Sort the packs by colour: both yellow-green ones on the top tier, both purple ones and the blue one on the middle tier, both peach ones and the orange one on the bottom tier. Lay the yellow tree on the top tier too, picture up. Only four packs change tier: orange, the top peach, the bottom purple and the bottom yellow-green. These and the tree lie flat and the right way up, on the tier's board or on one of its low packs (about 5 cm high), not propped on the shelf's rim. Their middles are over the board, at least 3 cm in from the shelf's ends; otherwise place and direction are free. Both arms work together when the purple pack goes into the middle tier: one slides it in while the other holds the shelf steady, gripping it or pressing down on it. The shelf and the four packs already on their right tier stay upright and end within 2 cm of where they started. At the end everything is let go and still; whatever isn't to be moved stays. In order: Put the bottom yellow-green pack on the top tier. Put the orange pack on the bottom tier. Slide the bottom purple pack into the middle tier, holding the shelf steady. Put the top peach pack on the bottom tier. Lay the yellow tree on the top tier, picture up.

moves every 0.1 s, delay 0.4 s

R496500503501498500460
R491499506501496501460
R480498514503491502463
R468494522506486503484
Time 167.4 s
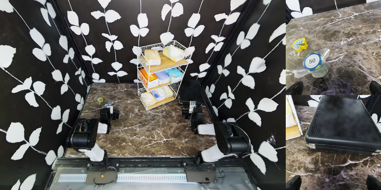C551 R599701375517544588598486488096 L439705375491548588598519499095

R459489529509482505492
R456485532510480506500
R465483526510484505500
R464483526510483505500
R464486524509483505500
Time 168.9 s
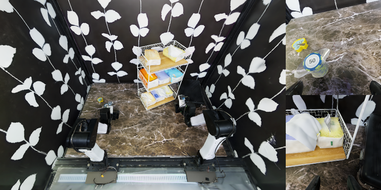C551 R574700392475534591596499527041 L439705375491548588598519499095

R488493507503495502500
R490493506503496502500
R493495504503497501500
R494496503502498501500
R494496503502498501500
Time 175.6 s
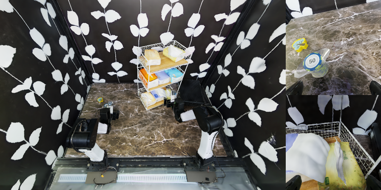C551 R561697403487528595599500514095 L439705375491548588598519499095

R508502512499495500490
R509504516501494500494
R510506518502494500500
R503511512506494501500
R498511508510495502500
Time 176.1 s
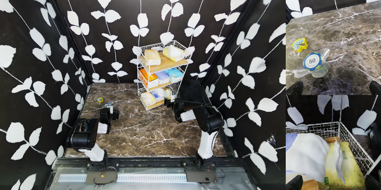C551 R561697403486527595599500514088 L439705375491548588598519499095

R496507506511496503500
R498503504511497503500
R499498504511498503500
R499499503510498503500
R500501502508498502500
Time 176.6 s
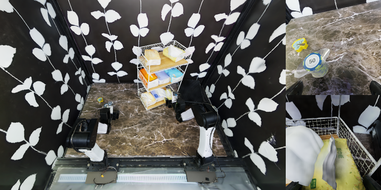C551 R565705407483526595598499518086 L439705375491548588598519499095

R500501502506498502500
R500501502504499501500
R500504502503499501500
R501505502
R501504502
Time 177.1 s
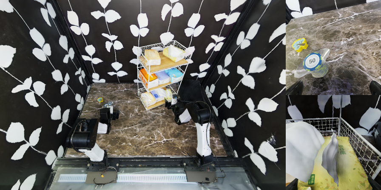C551 R564708407481516597598499519086 L439705375491548588598519499095

R501500503
R500497503
R500498503
R500499503
R500499503
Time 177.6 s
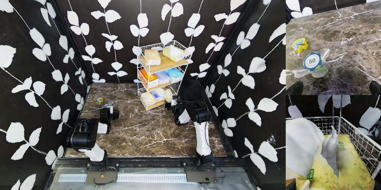C551 R564709407481514597598499519086 L439705375491548588598519499095

R500499503
hold
hold
hold
hold
